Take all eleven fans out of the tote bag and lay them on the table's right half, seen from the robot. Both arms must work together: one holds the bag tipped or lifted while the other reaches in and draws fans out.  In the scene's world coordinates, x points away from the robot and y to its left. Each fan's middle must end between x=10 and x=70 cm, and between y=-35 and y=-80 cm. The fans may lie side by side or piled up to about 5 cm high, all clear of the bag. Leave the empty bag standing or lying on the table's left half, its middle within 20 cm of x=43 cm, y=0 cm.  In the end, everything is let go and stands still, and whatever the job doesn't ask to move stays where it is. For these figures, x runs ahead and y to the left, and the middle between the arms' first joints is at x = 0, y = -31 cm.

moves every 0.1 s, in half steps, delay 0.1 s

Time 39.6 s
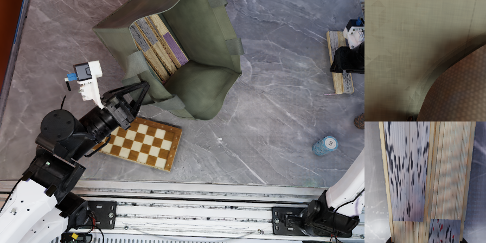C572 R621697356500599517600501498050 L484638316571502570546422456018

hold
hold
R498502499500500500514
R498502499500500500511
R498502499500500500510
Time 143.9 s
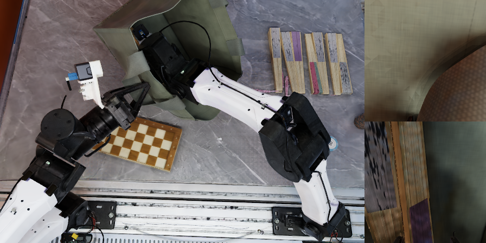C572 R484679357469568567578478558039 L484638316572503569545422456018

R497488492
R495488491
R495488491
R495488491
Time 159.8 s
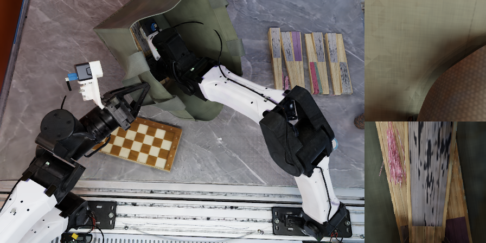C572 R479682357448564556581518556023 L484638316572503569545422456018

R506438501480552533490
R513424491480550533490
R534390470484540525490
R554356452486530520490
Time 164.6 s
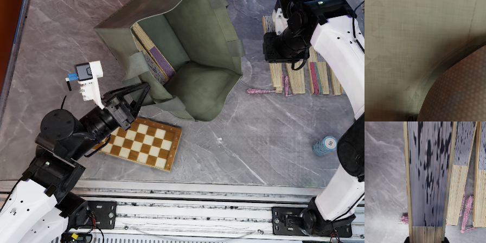C572 R562674352496598521600504504023 L484638316572503569545422456018

R505544545498510495490
R504546548498510495490
R504556539497508496490
R506552529500506496490
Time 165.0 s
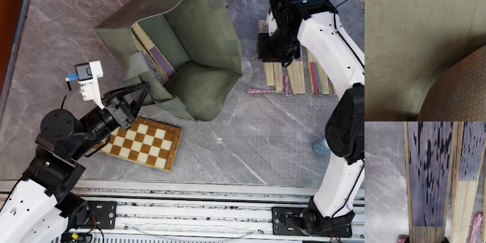C572 R561684356498599517600502500023 L484638316572503569545422456018

R506540525502506496490
R507524519
R508528511
R509532504
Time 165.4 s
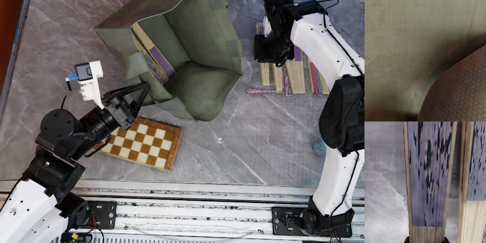C572 R561688359498598518600502498023 L484638316572503569545422456018

R510534502
R510534502
R509528504
R509526504
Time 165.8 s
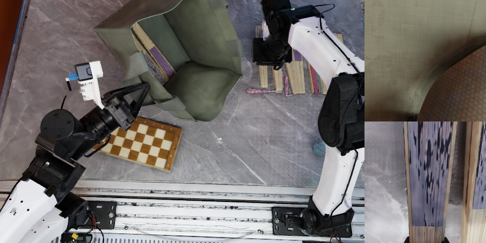C572 R561693359498598518600502498023 L484638316572503569545422456018

R508524502
R508526502
R509522500
R508516502
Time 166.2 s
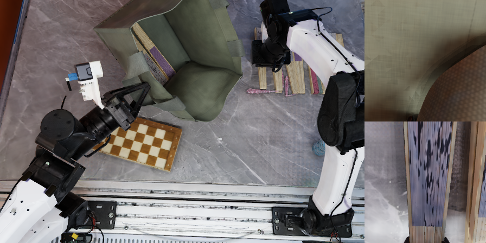C572 R561695359498598518600502498023 L484638316572503569545422456018

R509510500
R509508500
R509508500
R510508498
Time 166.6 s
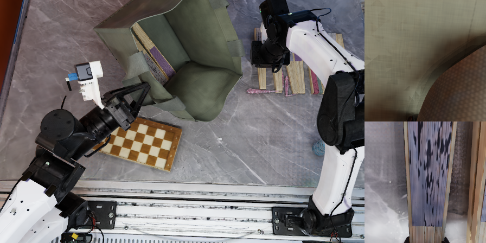C572 R561696360498598518600502498023 L484638316572503569545422456018

R507508499
R507504499
R505502498
R503498499
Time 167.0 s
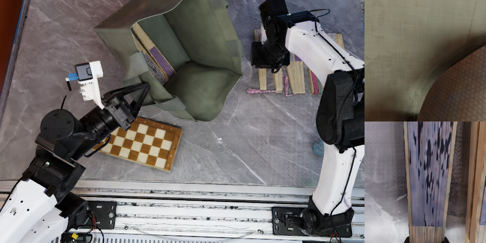C572 R562697360500598518600501498023 L484638316572503569545422456018

hold
hold
hold
hold
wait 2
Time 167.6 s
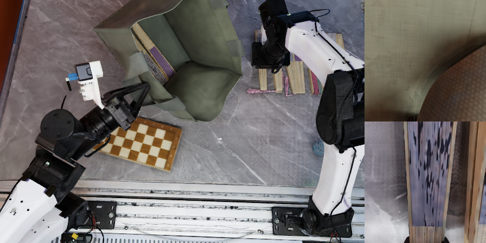C572 R562697359500599517600500497023 L484638316572503569545422456018

hold
R499496502
R501496503
R501498503
R499498502
R498496504
R498496504
R499498502
hold
R499498502502498501514
R499498502500498500511
R499498502500498500509
hold
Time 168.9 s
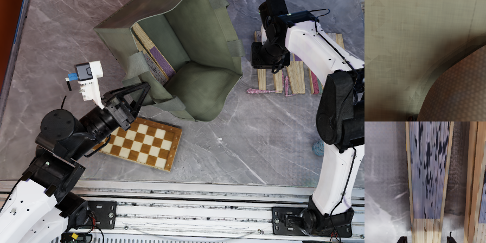C572 R562697360500598517600500497034 L484638316572503569545422456018

hold
hold
R495458491
R493412486
R496374471508494502500
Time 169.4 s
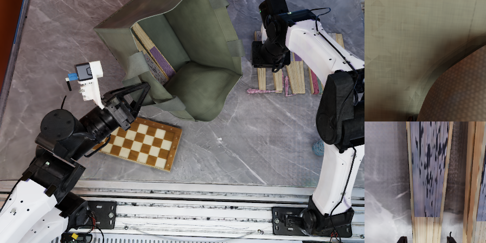C572 R562694360500599516600500497034 L484638316572503569545422456018

R498352457516490503500
R504344435525482503500
R508352426530476503500
R510370423530472503500
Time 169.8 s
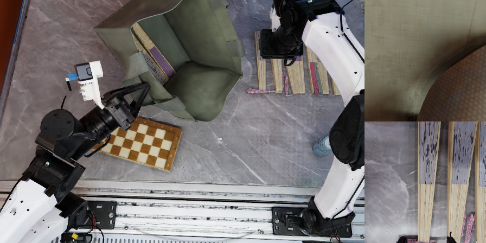C572 R563670354497596529600502503034 L484638316572503569545422456018

R510380427530470503500
R502384430533468505500
R491386430535466505500
R470396433536464508500
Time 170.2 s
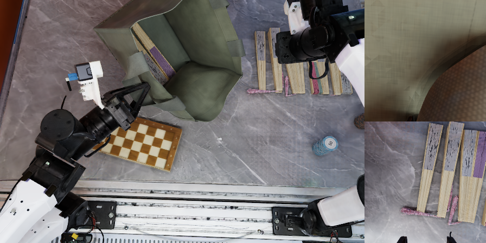C572 R564650343491589545598502517034 L484638316572503569545422456018

R451406439536462513500
R430432447531464515506
R416448458528464515506
R421462471524470514500
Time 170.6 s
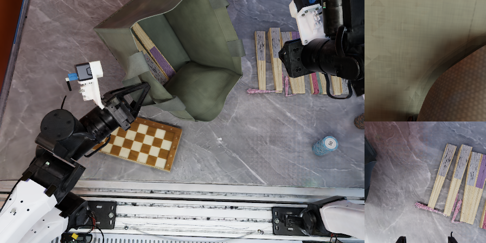C572 R556637333478580556594503534039 L484638316572503569545422456018

R420466478524472516500
R415466480525472516500
R413464479526472519500
R408460479528472520508
